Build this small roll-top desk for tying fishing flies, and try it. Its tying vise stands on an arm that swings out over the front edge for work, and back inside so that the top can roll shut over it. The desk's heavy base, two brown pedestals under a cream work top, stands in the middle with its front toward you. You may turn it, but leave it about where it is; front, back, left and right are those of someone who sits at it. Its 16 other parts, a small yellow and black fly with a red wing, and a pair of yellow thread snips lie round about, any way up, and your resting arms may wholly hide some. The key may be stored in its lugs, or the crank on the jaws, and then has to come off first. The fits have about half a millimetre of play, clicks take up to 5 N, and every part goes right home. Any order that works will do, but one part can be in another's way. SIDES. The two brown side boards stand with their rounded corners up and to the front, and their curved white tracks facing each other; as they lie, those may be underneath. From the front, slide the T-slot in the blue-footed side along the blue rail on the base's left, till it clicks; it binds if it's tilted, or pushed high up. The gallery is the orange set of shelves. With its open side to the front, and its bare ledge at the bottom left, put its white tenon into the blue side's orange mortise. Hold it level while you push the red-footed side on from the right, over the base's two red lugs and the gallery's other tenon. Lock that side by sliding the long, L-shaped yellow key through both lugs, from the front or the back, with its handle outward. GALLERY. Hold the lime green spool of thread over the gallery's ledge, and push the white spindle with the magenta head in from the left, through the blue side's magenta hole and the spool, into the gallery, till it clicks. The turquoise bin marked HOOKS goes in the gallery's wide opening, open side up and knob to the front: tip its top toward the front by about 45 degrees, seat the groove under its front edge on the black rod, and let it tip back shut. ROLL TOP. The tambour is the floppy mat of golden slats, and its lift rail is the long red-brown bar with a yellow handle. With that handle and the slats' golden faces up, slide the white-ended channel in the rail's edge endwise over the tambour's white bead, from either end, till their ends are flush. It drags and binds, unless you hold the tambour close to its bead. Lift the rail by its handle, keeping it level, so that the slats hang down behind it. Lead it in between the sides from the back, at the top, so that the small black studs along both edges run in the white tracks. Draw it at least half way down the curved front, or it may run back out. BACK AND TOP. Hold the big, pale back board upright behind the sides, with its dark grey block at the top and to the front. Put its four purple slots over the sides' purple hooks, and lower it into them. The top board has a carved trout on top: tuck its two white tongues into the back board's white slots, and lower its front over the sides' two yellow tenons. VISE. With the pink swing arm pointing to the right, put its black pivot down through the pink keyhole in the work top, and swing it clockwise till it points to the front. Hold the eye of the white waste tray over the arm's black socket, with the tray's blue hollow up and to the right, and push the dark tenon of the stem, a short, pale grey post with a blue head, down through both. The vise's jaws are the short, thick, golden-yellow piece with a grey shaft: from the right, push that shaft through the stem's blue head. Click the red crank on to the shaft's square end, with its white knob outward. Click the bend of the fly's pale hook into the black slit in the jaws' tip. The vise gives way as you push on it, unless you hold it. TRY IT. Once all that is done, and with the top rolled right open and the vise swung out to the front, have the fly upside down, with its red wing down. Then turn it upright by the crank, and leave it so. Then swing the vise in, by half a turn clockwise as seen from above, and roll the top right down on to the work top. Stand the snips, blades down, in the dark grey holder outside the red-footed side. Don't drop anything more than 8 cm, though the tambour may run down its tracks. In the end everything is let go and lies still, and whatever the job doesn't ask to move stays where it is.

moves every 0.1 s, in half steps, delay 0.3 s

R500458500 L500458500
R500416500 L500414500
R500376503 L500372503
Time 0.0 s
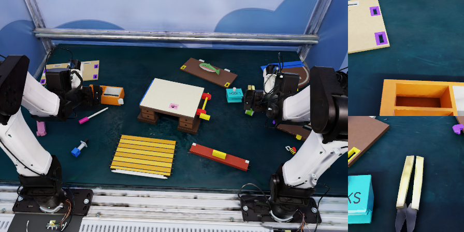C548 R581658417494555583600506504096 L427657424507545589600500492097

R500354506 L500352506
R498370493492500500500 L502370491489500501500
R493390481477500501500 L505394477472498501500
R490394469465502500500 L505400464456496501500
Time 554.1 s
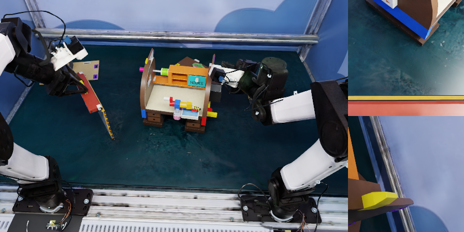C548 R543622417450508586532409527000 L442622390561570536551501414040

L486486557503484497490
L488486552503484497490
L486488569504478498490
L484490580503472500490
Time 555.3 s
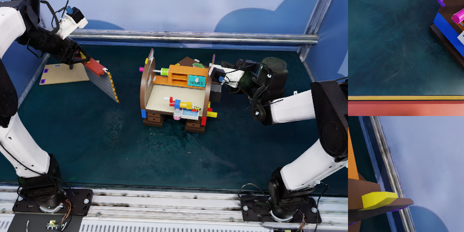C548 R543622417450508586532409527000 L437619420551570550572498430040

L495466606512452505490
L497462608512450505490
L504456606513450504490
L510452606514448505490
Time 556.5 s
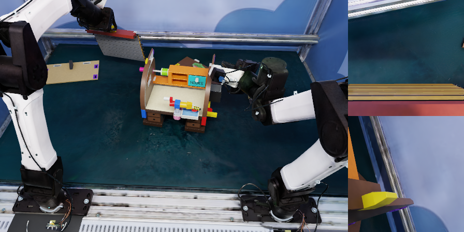C548 R543622417450508586532409527000 L450613455521571567596498471040

L527470533509474505490
L537474525510476504490
L541480518509476505490
L525478520510478507490
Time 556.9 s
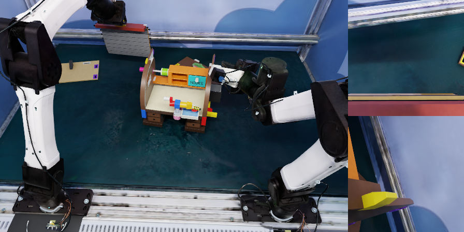C548 R543622417450508586532409527000 L461610460517571569598498478040

L539482516512480505490
L546486509509480505490
L529482513512480505490
L540486509513482504490
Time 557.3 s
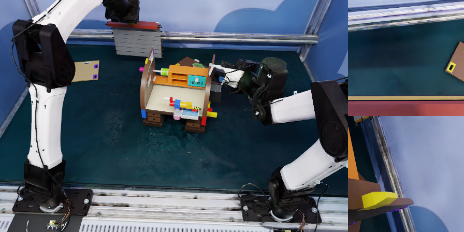C548 R543622417450508586532409527000 L469610460514571568598498481040

L543492504512482505490
L529490510512482505490
L537494507513484504490
L544498502513484504490
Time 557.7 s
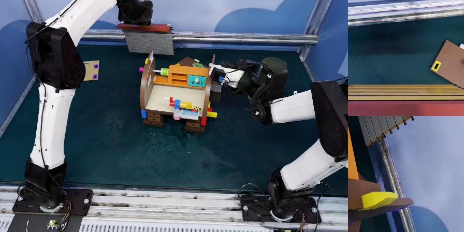C548 R543622417450508586532409527000 L480612458513572568598498483040

L527490506514484505490
L538498502514484505490
L545500501516486503490
L529492507516484503490
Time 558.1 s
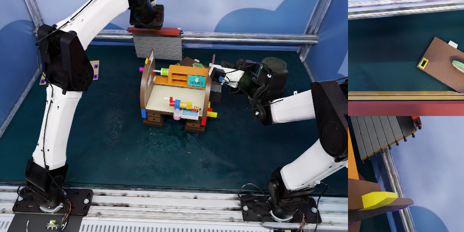C548 R543622417450508586532409527000 L488614456513573567598499482040

L540496504516486503490
L545502503517486502490
L529496510517484502490
L540494504518488500490
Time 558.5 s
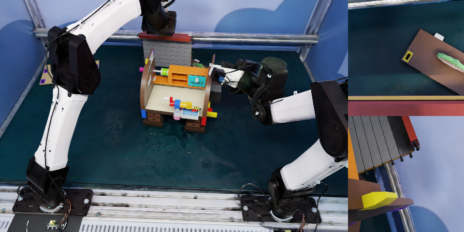C548 R543622417450508586532409527000 L497617451513573567598499481040

L541496502518488500490
L532498507517486502490
L531504504517488502490
L526504507516488503490
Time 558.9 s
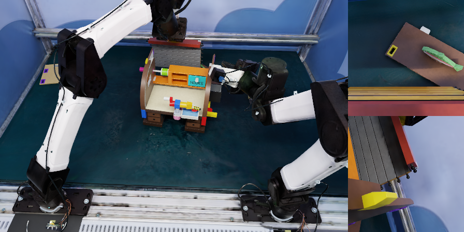C548 R543622417450508586532409527000 L505620448514573566598499480040

L519498509517488502490
L512492514517486502490
L502488510517486502490
L492488509517486502490
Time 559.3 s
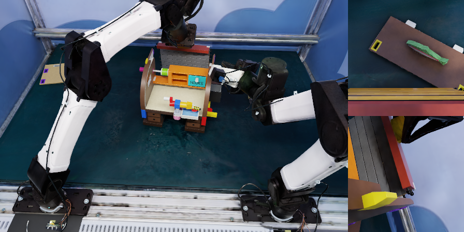C548 R543622417450508586532409527000 L512623444515574566598499478040

L486488506516486503490
L483470504518486500490
L483440504524486497490
L485428502527486494490
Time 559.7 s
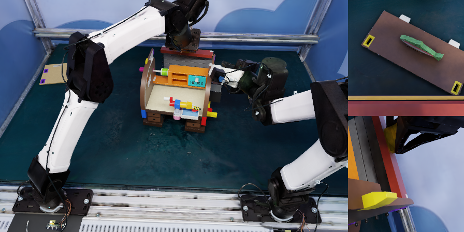C548 R543622417450508586532409527000 L515628442515575565597501477040

L485420505527486494490
L486418512528486493490
L485424516527486494490
L485430516525486496490
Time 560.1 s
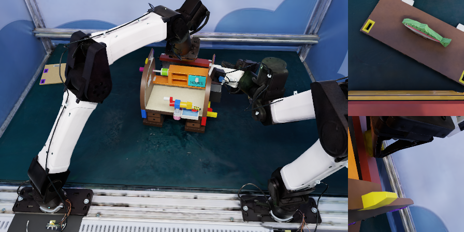C548 R543622417450508586532409527000 L514632439512577563597503477040

L482434516522486496490
L482434516522486496490
L484440515521488498490
L486454512517490499490
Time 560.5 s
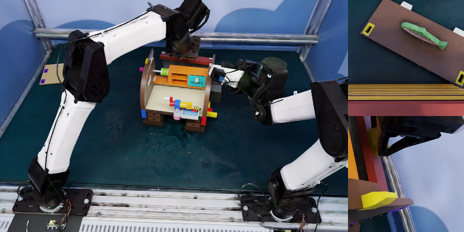C548 R543622417450508586532409527000 L515630439513575564598502478040

L492468512513492498490
L493488507507494501490
L496506504
L497514500
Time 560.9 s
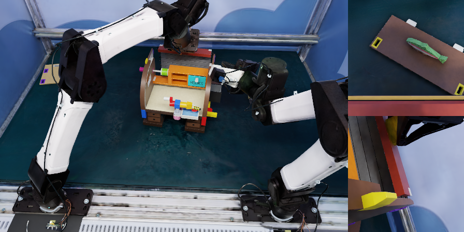C548 R543622417450508586532409527000 L513622440512570571598501482040

L501516499
L501516499
L501516499
L501514499
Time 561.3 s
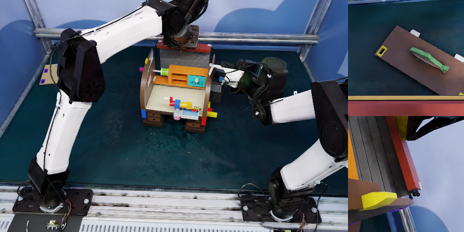C548 R543622417450508586532409527000 L512620441510567573599502484040

L501514499
L501514499
L500514500
L501514499
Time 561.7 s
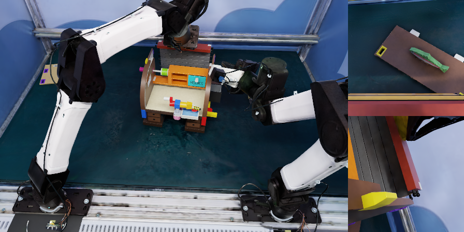C548 R543622417450508586532409527000 L512620441510567573599502484040

L501512499
L500512500
L503512500
L501510501
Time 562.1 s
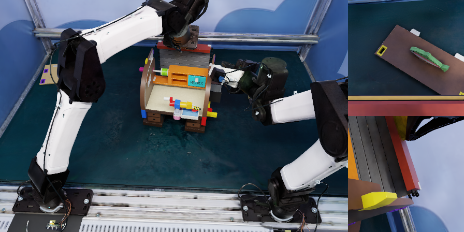C548 R543622417450508586532409527000 L512620441510567573599502484040

L503510500
L501508501
L501504501
hold
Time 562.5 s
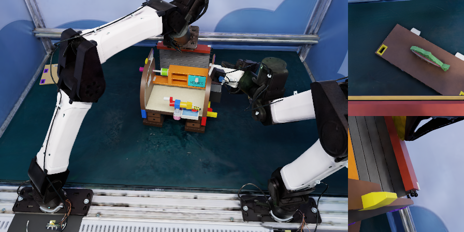C548 R543622417450508586532409527000 L512621441510568573599503484040

hold
hold
hold
hold
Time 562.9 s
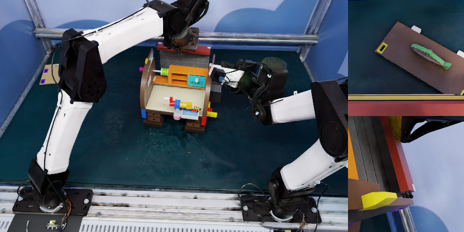C548 R543622417450508586532409527000 L512622441509568572599503484040

hold
hold
hold
hold
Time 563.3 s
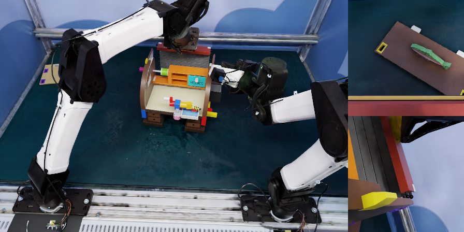C548 R543622417450508586532409527000 L512622441510568572599503484040

hold
hold
hold
hold
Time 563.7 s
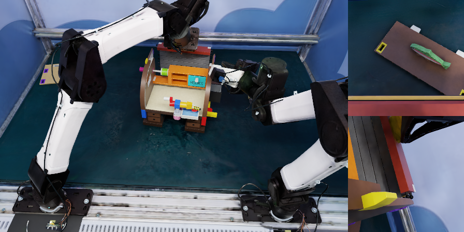C548 R543622417450508586532409527000 L513622441510568572599503484040

hold
hold
hold
hold
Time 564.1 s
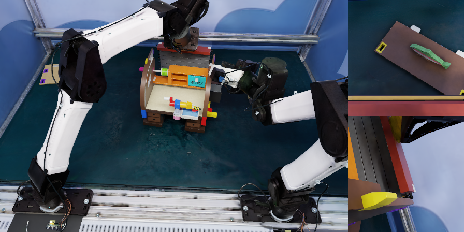C548 R543622417450508586532409527000 L513622441510568572599503484040

hold
hold
hold
hold
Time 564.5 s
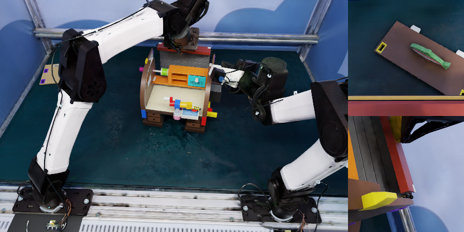C548 R543622417450508586532409527000 L513622441510568572599503484040

hold
hold
hold
hold
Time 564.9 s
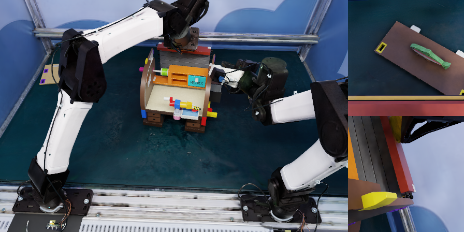C548 R543622417450508586532409527000 L513622441510568572599503484040

hold
hold
hold
hold
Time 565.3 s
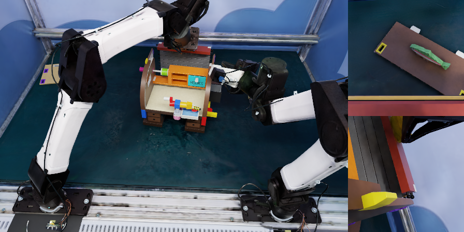C548 R543622417450508586532409527000 L513622441510568572599503484040

hold
hold
hold
hold
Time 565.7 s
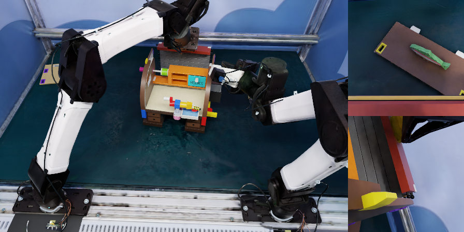C548 R543622417450508586532409527000 L513622441510568572599503484040

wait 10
L498500490497500500490
L498500482
L494500473
L493500466
L490496461
L490476461
L490460464505500494490
L491454465507498493490
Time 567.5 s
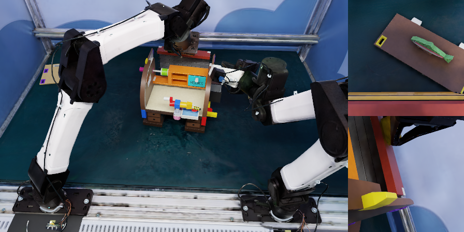C548 R543622417450508586532409527000 L512626439508571570598505483040

L488458465507498493490
L488466465505498494490
L487472464504498496490
L486472465506496497490
